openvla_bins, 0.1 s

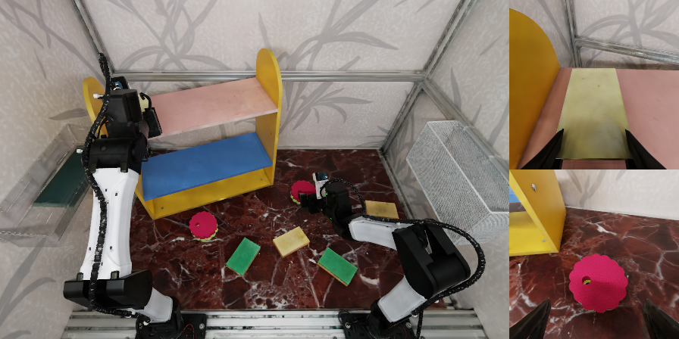R 217 90 944, -25 -31 92, 96 -19 20, 93. L -313 -137 671, -33 -43 84, 93 -28 22, 58. Camera 879, 0 -64 -77

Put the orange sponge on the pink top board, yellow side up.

128 132 134 125 129 127 254 127 131 133 125 128 128 121
